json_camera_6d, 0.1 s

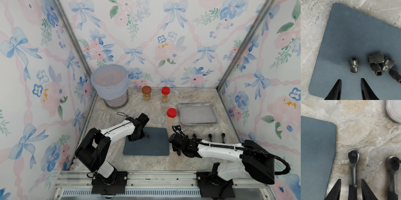R 177 279 864, -8 9 99, 99 -12 9, 33. L -99 257 883, -8 51 86, 95 -23 22, 31. Camera 901, 1 -63 -78
{"right": {"position": [0.177, 0.279, 0.864], "rotation": [-0.127, -0.989, 0.080, 0.989, -0.120, 0.091], "gripper": 0.033}, "left": {"position": [-0.099, 0.257, 0.883], "rotation": [-0.305, -0.832, 0.463, 0.949, -0.225, 0.220], "gripper": 0.031}}

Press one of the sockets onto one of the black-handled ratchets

{"right": {"position": [0.177, 0.281, 0.885], "rotation": [-0.115, -0.990, 0.078, 0.991, -0.109, 0.082], "gripper": 0.032}, "left": {"position": [-0.096, 0.262, 0.897], "rotation": [-0.347, -0.826, 0.444, 0.935, -0.267, 0.233], "gripper": 0.030}}
